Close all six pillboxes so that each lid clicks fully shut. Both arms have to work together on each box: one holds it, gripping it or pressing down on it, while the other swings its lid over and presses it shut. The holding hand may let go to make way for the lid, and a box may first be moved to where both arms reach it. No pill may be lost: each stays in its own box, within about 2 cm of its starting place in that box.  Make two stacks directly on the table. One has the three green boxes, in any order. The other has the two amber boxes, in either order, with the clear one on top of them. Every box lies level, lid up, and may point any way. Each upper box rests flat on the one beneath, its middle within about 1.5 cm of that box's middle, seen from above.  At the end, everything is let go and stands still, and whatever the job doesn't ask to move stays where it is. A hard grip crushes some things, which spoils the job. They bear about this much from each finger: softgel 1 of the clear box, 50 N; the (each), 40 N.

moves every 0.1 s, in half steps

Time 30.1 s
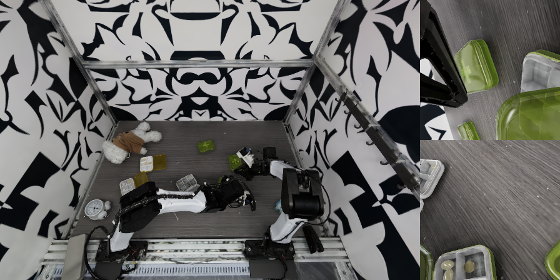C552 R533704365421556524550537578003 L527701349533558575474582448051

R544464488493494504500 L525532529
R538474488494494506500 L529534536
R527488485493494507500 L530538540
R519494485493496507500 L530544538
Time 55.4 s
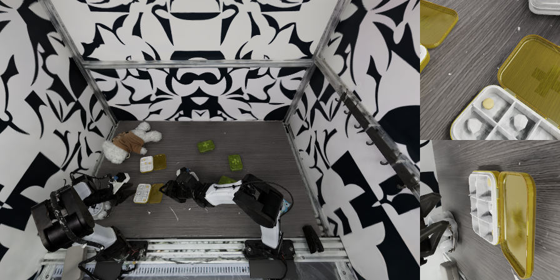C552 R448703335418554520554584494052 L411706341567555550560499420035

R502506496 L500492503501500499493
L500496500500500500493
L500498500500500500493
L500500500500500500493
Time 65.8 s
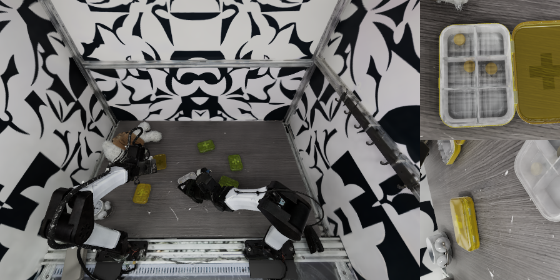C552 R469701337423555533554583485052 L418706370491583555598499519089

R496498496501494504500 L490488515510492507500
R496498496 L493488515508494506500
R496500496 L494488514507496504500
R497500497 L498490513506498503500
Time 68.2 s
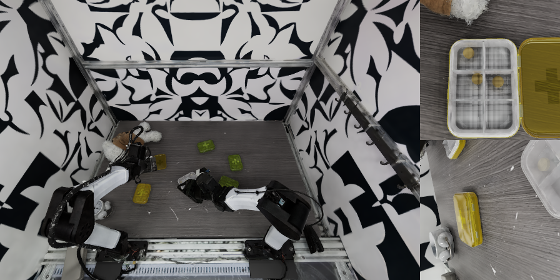C552 R469701337422554531552584487052 L417705372486581557598501522089

L494524520
L491540534
L489548544
L485548548507498499500
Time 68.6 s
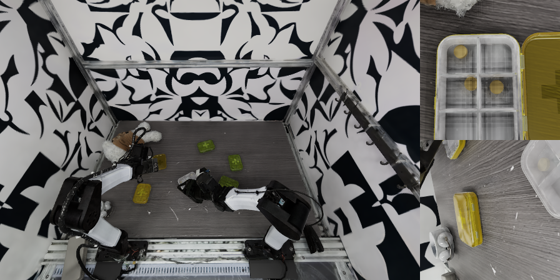C552 R469701337422554531552584487052 L417712374487583554598502521089

L486544546508498500500
L491532539511500500500
L492524530511500500500
L492510521510500499500
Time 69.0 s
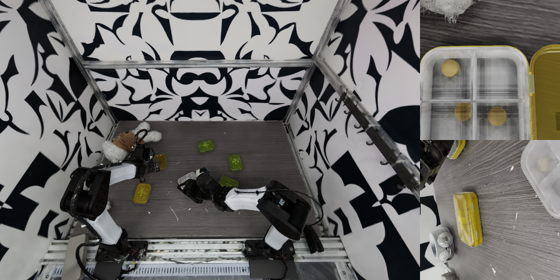C552 R469701337422554531552584487052 L416719379487582556598501522089

L493508513507500502500
L493508504504500502495
L492508500501500501495
L492508497501500501493
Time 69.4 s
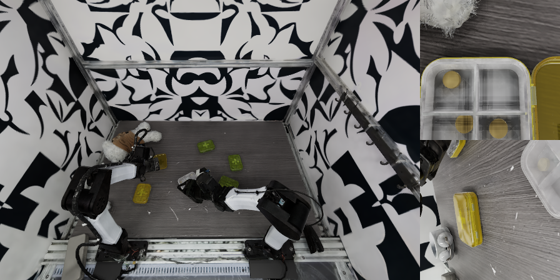C552 R469701337422554531552584487052 L416719381487581558598500522085

L492508494499500501493
L492510494499500501493
L492510494499500501493
L492510494499500501493
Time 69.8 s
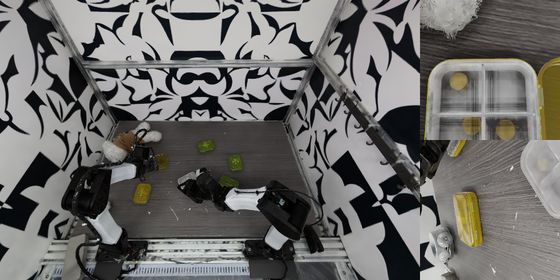C552 R469701337422554531552584486052 L416719381487580558598500522076

L495510491499500501493
L497508494499500501493
L499506493497500500495
L497506491497500500495
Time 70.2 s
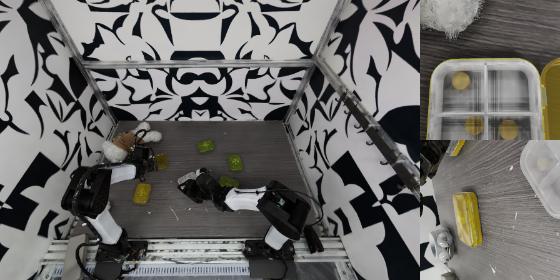C552 R469701337422554531552584486052 L416720382487580559598500522072

L499498493497500500506
L499490493
L499490493
L497492491
L497492491
L499492493
L497492491
L499492493
L499492493
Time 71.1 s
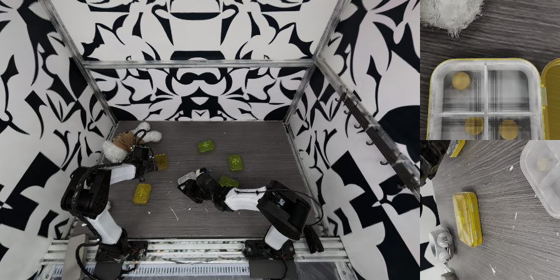C552 R469701337422554531552584486052 L415719381487580558598500522072

L500492497
L500492500
L501492504
L501494507
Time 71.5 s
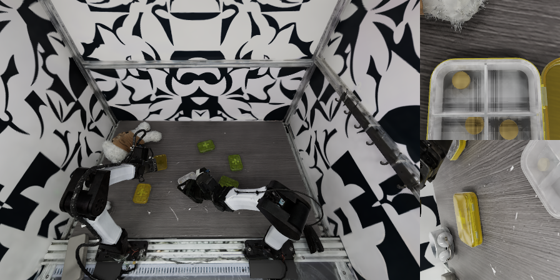C552 R469701337422554531552584486052 L415719380487581557598501522072

L501494507
L501494507
L501494507
L501494507
L501494507
L501494507
L501494507
L501494507
L501494507
L501496507
L501496504
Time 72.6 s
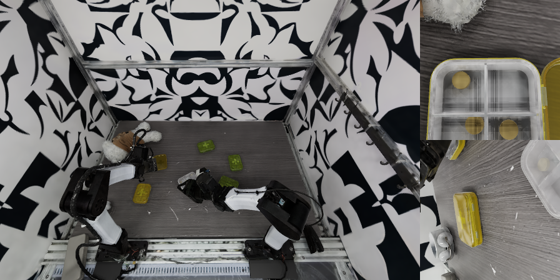C552 R469701337422554531552584486052 L415719380487581557598501522072

L501496504
L501498504
L501498504
L501480504
L500462503
L503420500
L504386496
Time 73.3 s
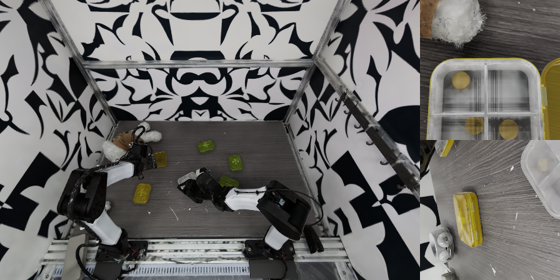C552 R469701337422554531552584486052 L415714381487580558598500522072

L519360493
L532356484493500501500
L571414474486500502500
L604474467482498504500
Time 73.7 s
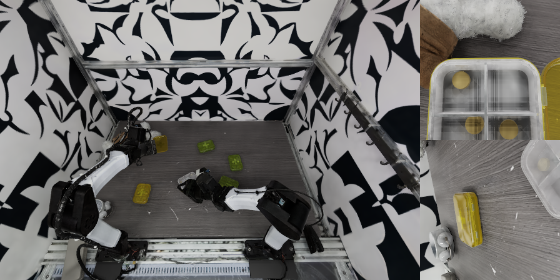C552 R469701337422554531552584486052 L424685386490575565598497519072

L611564463477496505500
L598624470479492507500
L564656480481488507500
L544658488489486505500
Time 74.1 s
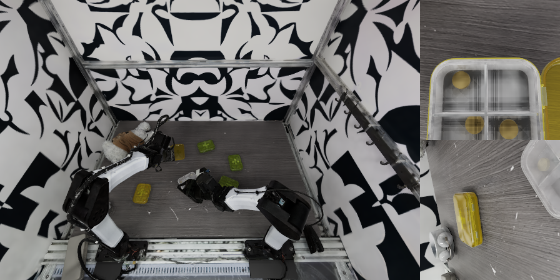C552 R469701337422554531552584486052 L443700382491581558599500515072

L523628495497486503500
L516598502503488503500
L507570502504492502500
L501558501504494502500
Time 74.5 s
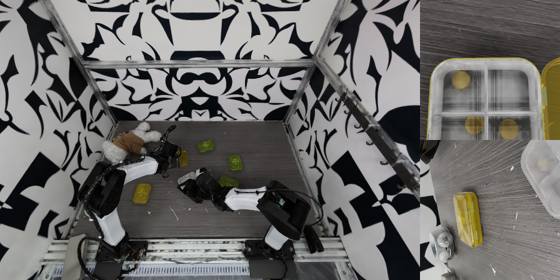C552 R469701337422554531552584486052 L445713383489581558598500519072

L494548497503494503500
L492542491498494504500
L490538490497494506500
L490536487496496507500
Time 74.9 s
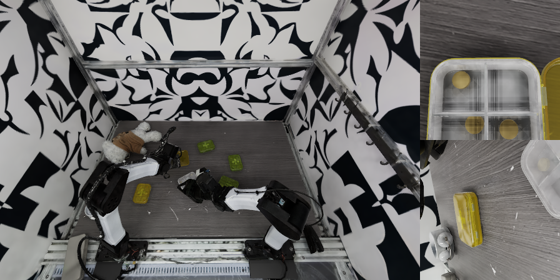C552 R469701337422554531552584486052 L446715384490579560598498519072

L488536484494496508514
L488536481493496507512
L488536478493496507507
L488538478491496508500
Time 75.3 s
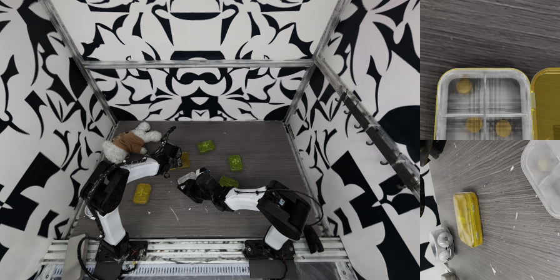C552 R469701337422554531552584486052 L446715385490579561598497520084

L486538477491496508500
L489532480490496507500
L492522486493498504500
L496508493
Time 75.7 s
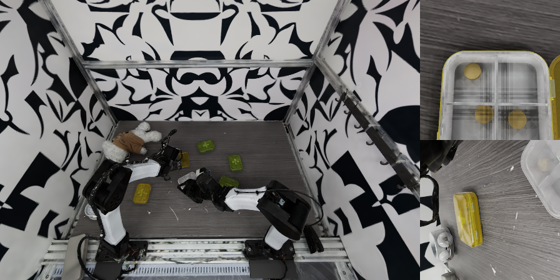C552 R469701337422554531552584486052 L445719383487580559598500521084

L497504494
L497504494
L497504494
L497504494
L497504494
L497504494
L497504494
L497504494
L497504494
L499504496
L499504496
L499504496
L499504496
L499504496
L499504496
L499504496
L499504496
L499502496
L497502497
L499502496
L497502497
hold
R502498517501498499500 L499492499
R502498534501496499500 L499480499
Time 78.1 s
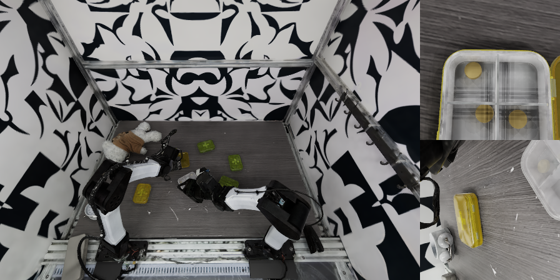C552 R469701337422554531552584486052 L445719383487580558598500522084

R504496574503490497500 L500456500
R506496599504482496500 L500432500
R508498622503474494500 L503412503514506495495
R510500626504468493500 L507396513530510485495
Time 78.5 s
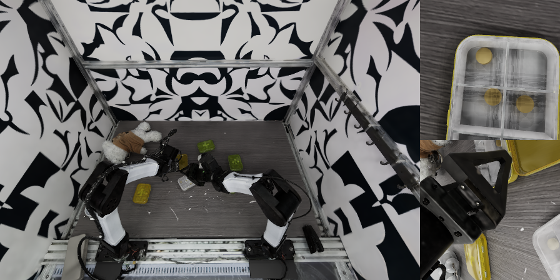C552 R470699360421553531552584488052 L442716377484583553598506521081

R507508623503462492500 L512400522547516477493
R507514615502458493500 L516416529557518470493
R507524601500458492500 L523434536560520468493
R509530588497460491500 L524436546565520466493
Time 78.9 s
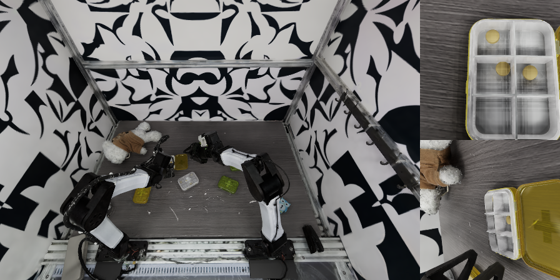C552 R471698384419553525555584497052 L440714372492579561599499514073

R507536560496466493500 L528424556565518466493
R503540538494470494500 L532412563563516468493
R503542506493476496500 L534404567557514470493
R502538490493482496500 L532404566552510473493
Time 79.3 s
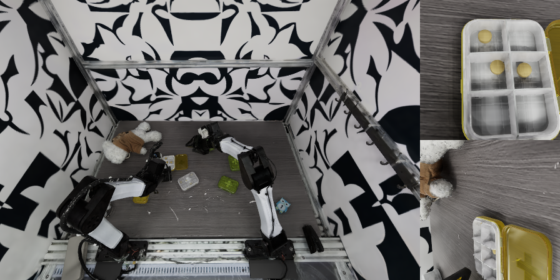C552 R473702397418556516557582504052 L440716371503570571599489507062

R499528479493486498500 L528408559543508478493
R496516482494490500500 L526412553539506483493
R495508486497492500500 L521418549534504484493
R495506489499492501500 L519422546533504485493
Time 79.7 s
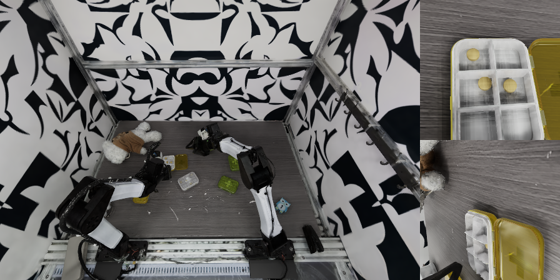C552 R473704396419557513558582504052 L442714373507566574599485504053

R496508490499494501500 L517430541529502487493
R496508490499494501500 L515444533523502489493
R496508490 L512460524517500492493
R499506493 L508470520513500496493
